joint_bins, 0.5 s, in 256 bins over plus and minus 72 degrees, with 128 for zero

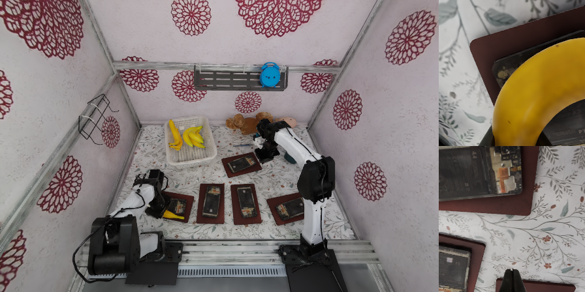R joints 19 121 110 -78 -1 -1, 390 -162 125, 4 1 -100, 36 -93 1, 0. L joints 4 71 34 -56 1 -64, 157 314 35, -3 -1 -100, 92 -40 -2, 32. Camera -135 67 876, 64 -1 -77, 1 -100 2

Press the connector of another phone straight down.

123 94 86 142 128 134 0 128 128 128 128 128 128 0
